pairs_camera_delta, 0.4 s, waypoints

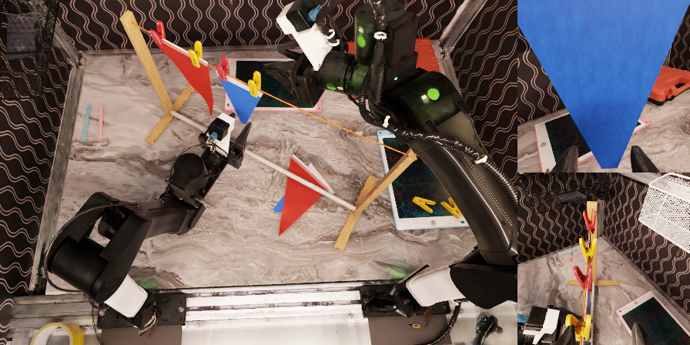R 32 -186 569, -79 -33 52, 52 -81 27, 42. L -43 -112 785, 51 -81 30, 86 49 -14, 42. Camera 866, -1 -37 -93

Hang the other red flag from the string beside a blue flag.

R: position x=+99 y=-4 z=+69 rotation rx=-8.3 ry=+17.9 rz=-5.8 grip=+1 | L: position x=-11 y=+49 z=-12 rotation rx=-6.8 ry=-2.8 rz=+1.2 grip=+1
